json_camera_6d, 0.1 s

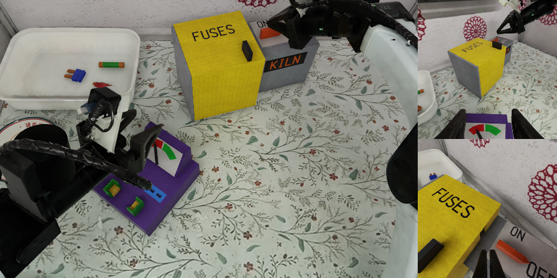R 141 -252 696, -67 -24 70, 62 -70 36, 2. L -111 -25 536, 55 -56 62, 82 50 -27, 49. Camera 708, 0 -49 -87
{"right": {"position": [0.141, -0.252, 0.696], "rotation": [-0.407, -0.676, -0.615, 0.620, -0.698, 0.358], "gripper": 0.002}, "left": {"position": [-0.111, -0.025, 0.536], "rotation": [0.153, -0.660, -0.736, 0.823, 0.497, -0.275], "gripper": 0.049}}

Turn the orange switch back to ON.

{"right": {"position": [0.175, -0.250, 0.719], "rotation": [-0.415, -0.720, -0.555, 0.662, -0.658, 0.359], "gripper": 0.001}, "left": {"position": [-0.111, -0.025, 0.537], "rotation": [0.153, -0.660, -0.736, 0.823, 0.498, -0.275], "gripper": 0.050}}
